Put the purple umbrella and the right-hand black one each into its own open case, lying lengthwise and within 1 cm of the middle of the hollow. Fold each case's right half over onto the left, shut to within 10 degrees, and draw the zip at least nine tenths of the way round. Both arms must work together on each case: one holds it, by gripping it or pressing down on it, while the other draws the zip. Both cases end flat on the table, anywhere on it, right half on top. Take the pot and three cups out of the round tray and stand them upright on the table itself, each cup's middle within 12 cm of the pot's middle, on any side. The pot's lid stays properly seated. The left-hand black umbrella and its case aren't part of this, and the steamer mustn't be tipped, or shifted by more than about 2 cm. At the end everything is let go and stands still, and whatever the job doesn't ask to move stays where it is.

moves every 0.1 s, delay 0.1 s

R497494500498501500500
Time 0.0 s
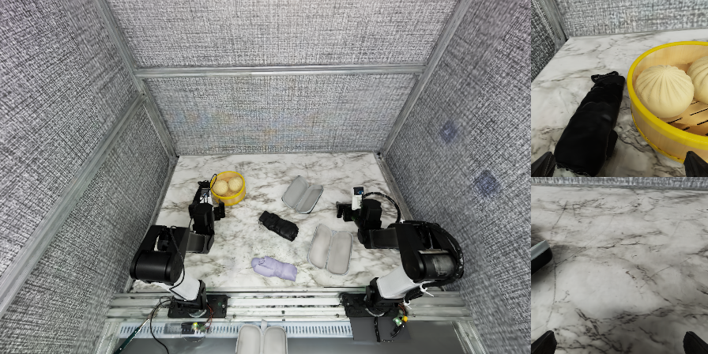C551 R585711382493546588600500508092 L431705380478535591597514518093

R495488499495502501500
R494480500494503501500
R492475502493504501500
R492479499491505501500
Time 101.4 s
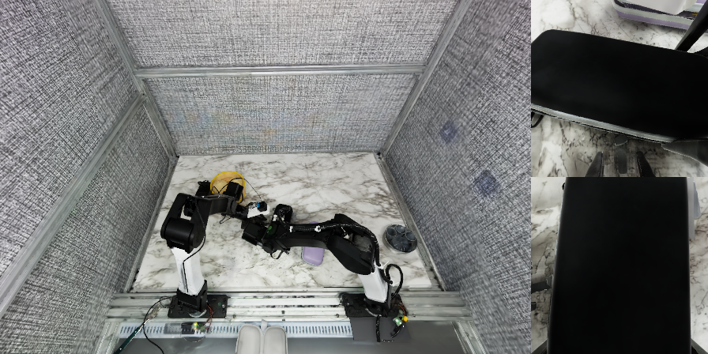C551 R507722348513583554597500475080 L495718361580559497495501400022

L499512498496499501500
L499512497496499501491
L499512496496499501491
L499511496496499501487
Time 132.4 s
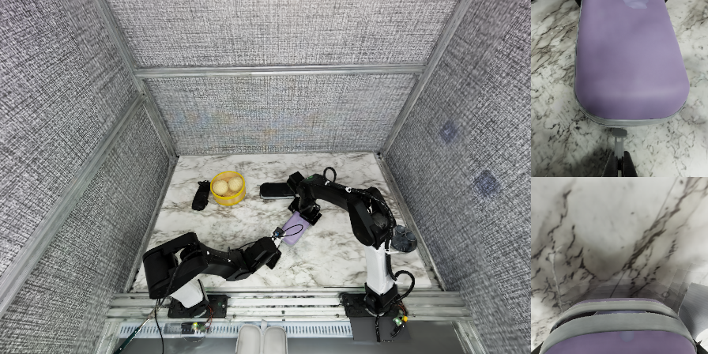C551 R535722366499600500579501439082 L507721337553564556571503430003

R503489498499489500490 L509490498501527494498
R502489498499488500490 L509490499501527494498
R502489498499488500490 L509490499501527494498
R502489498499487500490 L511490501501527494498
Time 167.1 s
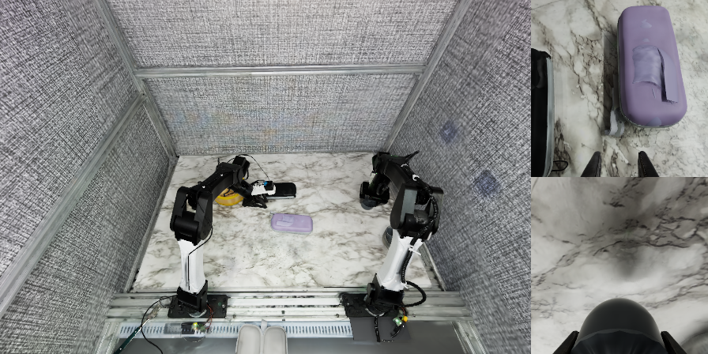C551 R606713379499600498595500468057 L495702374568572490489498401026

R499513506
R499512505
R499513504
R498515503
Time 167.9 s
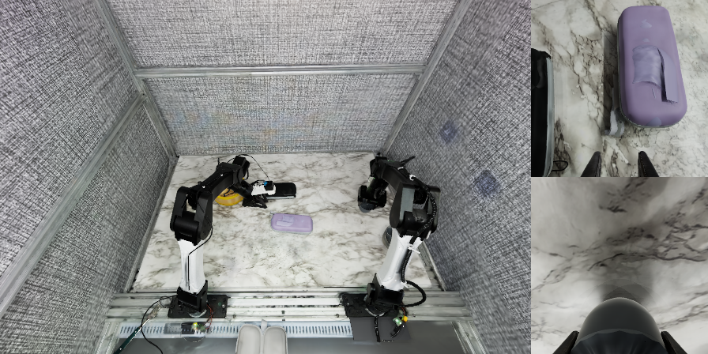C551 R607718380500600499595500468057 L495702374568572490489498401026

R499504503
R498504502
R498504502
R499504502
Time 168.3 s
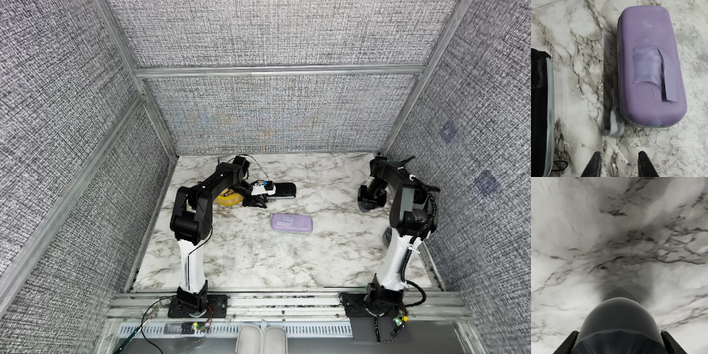C551 R607718381500600499595500468057 L495702374568572490489498401026

R499503501
R499502500
hold
hold
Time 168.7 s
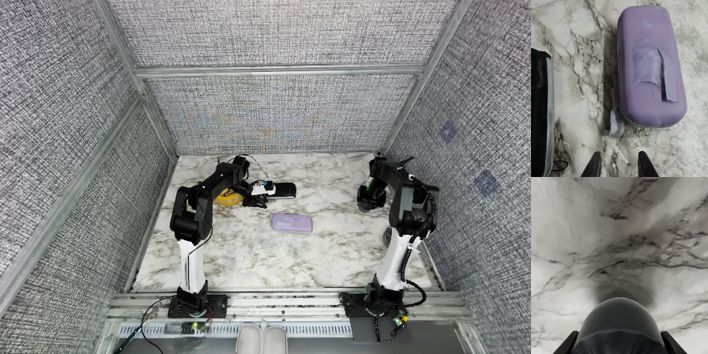C551 R606719381500600499595500468057 L495702374568572490489498401026

hold
R499500500500500500518
R500500500500500500518
R500500500500500500511
hold
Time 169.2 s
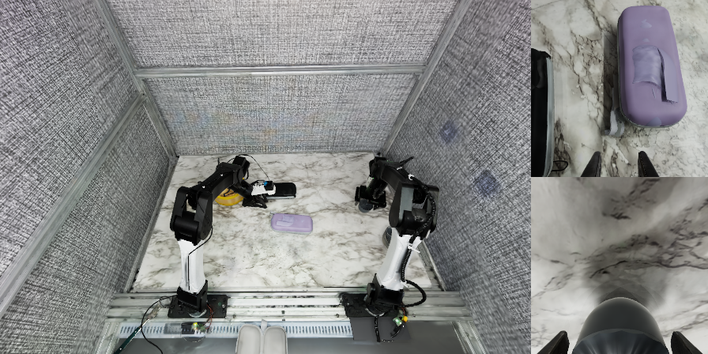C551 R606719381499600499595500468074 L495702374568572490489498401026

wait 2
R500488500
R500476500
R501460498
R502446498
R508448485502505500495
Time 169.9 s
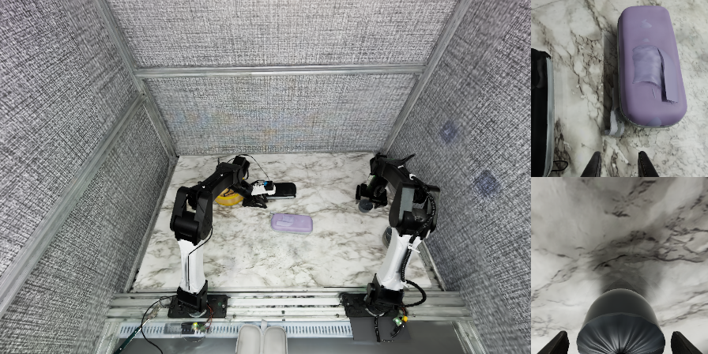C551 R606714382499600499595500468074 L495702374568572490489498401026

R513452471502510501495
R513463468501511501493
R518477462500515501490
R518489459499517502490
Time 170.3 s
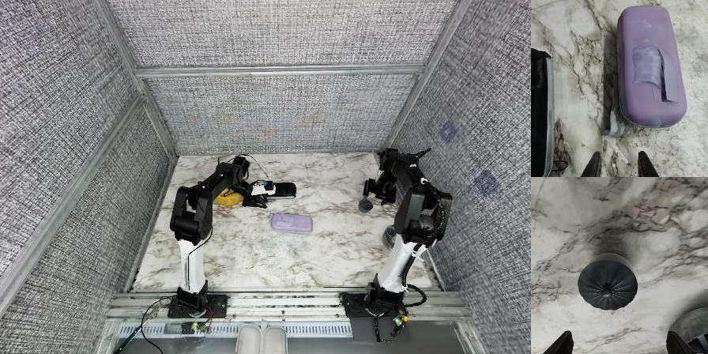C551 R610702375499600502592502460063 L495702374568572490489498401026

R514494465499515502491
R517492468502517501490
R518490469504518501490
R516491472504515500490
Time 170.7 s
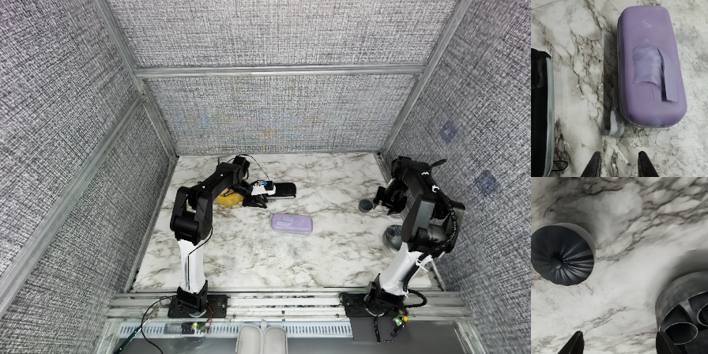C551 R614703362496600498584503445048 L495702374568572490489498401026

R518490472505516500490
R517492474505515500490
R516494474504515500490
R515497478504512499490
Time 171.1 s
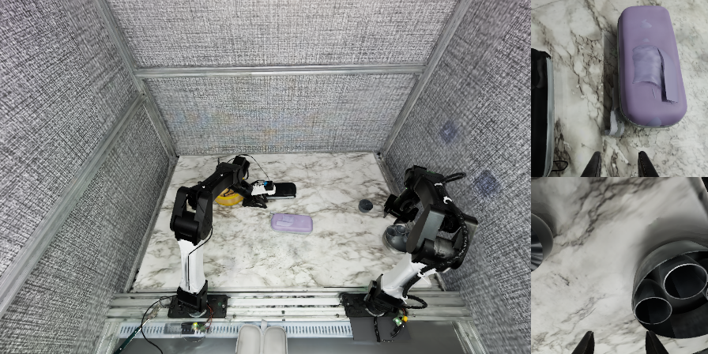C551 R619702352495600500574504432033 L495702374568572490489498401026

R512500484504508499491
R509502487503506499495
R509501490503504499500
R509499493504503499500
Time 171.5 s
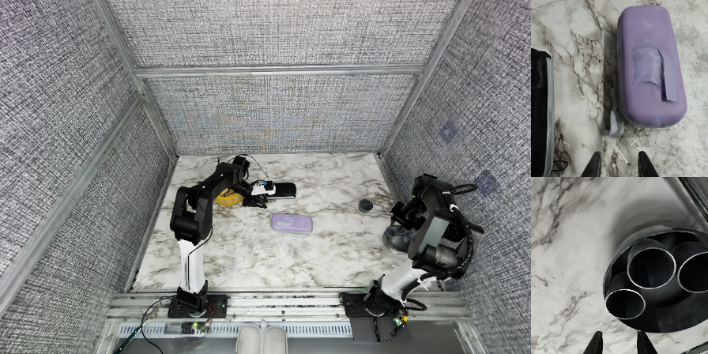C551 R622705347494600501568505427024 L495702374568572490489498401026

R508498494504503498500
R508497494504502498500
R507497494503502498500
R507498493503502498500
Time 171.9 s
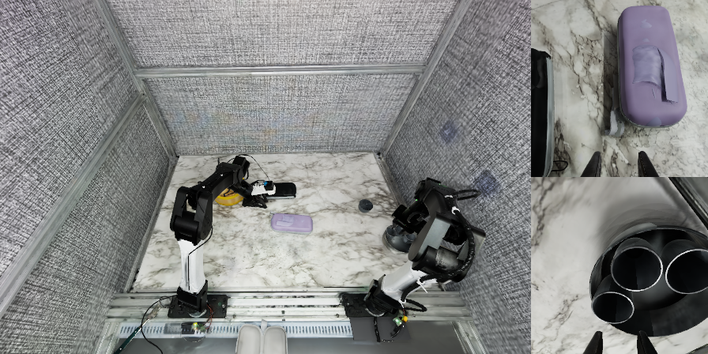C551 R623706345494600502566505425024 L495702374568572490489498401026

R506497494503501498500
R505496496503500498500
R505494499503499498500
R504493500503499498500
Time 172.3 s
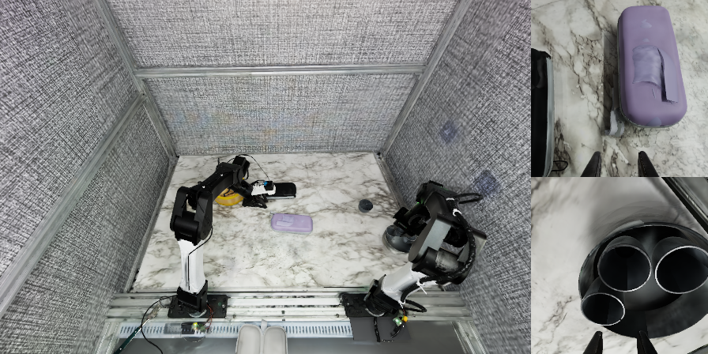C551 R624707344494600502565506424024 L495702374568572490489498401026

R504494500
R504494499
R503494500
R502496500
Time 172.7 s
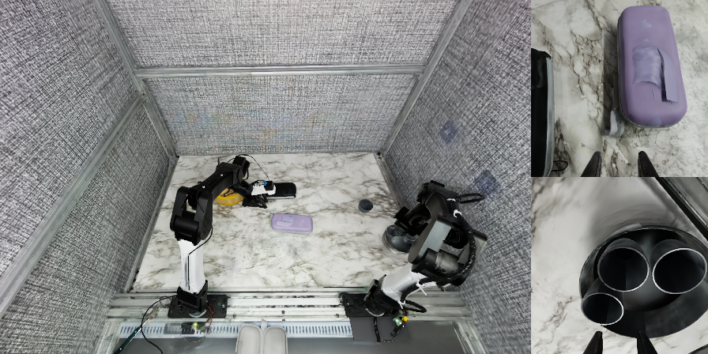C551 R624706343495600504565506424024 L495702374568572490489498401026

hold
hold
hold
R499507500
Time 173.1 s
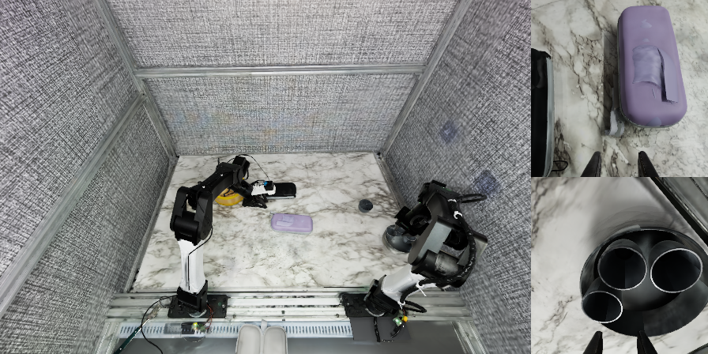C551 R625705344496600505565506425024 L495702374568572490489498401026

R497514500
R497514500
R498514501
R499513503
R499514503
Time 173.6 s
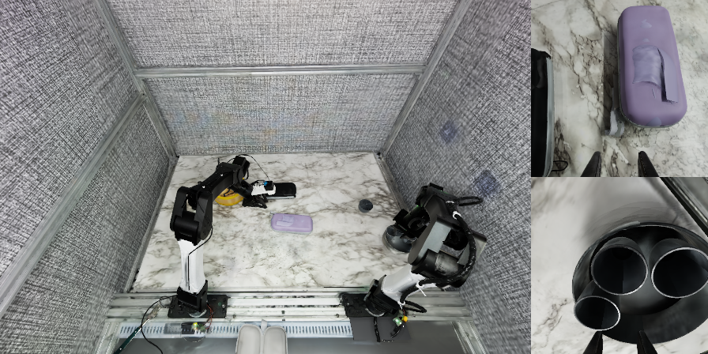C551 R624709343496600505565506425024 L495702374568572490489498401026

R498512502
R499511503
R499512502
R498514502
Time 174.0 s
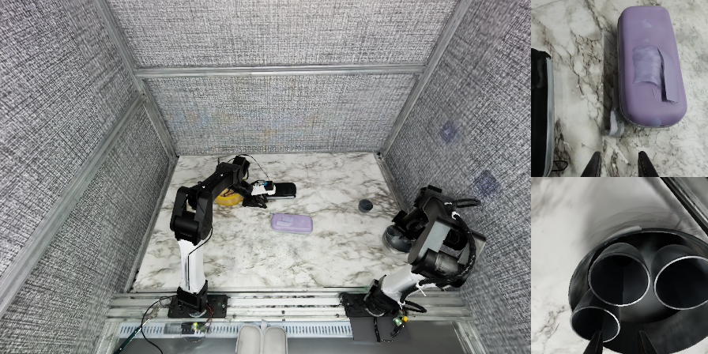C551 R624711343496600506565507425024 L495702374568572490489498401026

R498516501
R497515501
R497512501
R498508501
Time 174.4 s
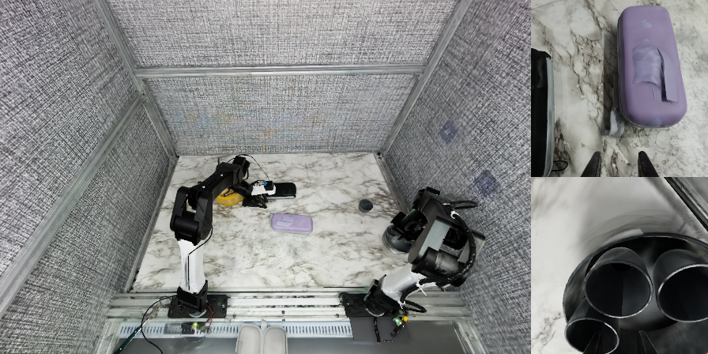C551 R624714343496600506565507425024 L495702374568572490489498401026

R497507501
R497507500
R497506500
R497504500
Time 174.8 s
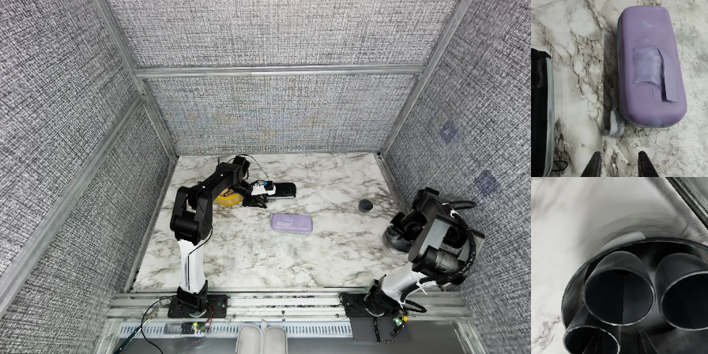C551 R624715343496600505565507424024 L495702374568572490489498401026

R498501500
hold
hold
hold
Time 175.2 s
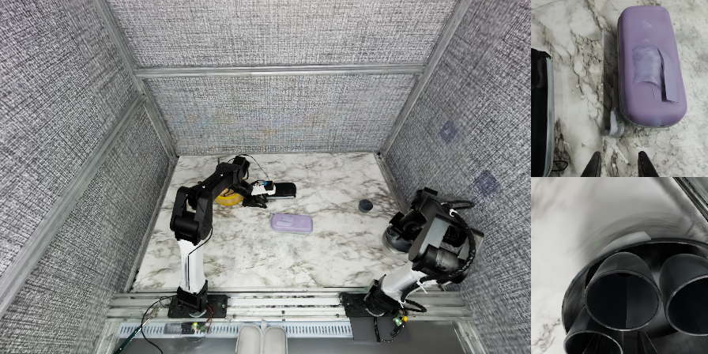C551 R624715344496600505565506424024 L495702374568572490489498401026

R500500500500500501495
R500500500500500501495
R500500500500500500490
R500500499499500500490
R501500499499500500492
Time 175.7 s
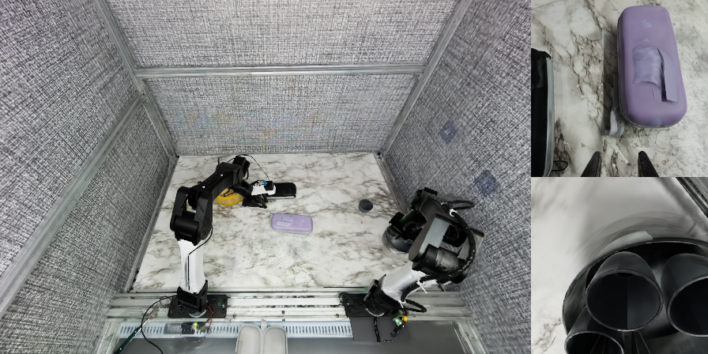C551 R624716344495600505565507424011 L495702374568572490489498401026

R501500499500500500495
R500499499500500500495
R500499500500500500495
R500499500500500500495
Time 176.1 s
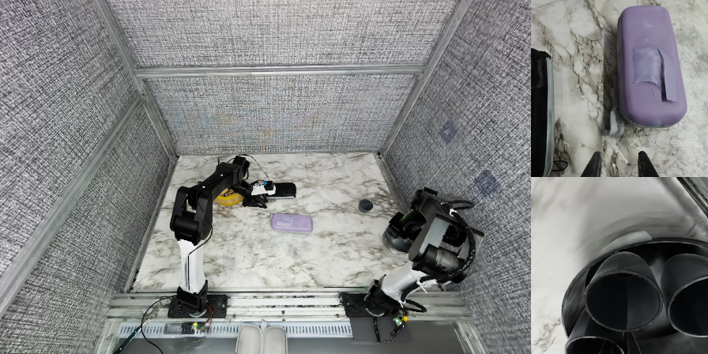C551 R624716344495600505565507424006 L495702374568572490489498401026

hold
R501493499500500500505
R501486499
R501480499
R502475502
R503469502
R503465501
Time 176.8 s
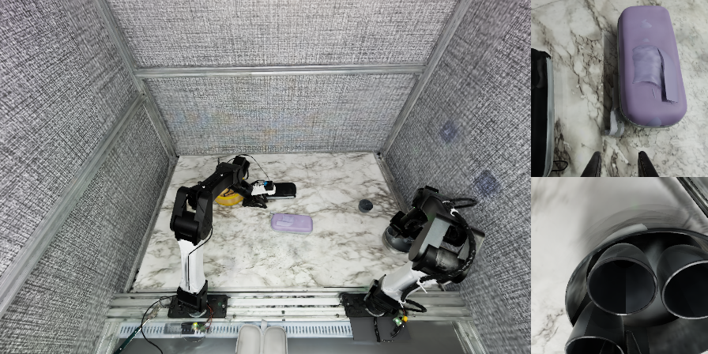C551 R623712343494600503565506424006 L495702374568572490489498401026

R496460505
R488457508
R476468515
R466479519
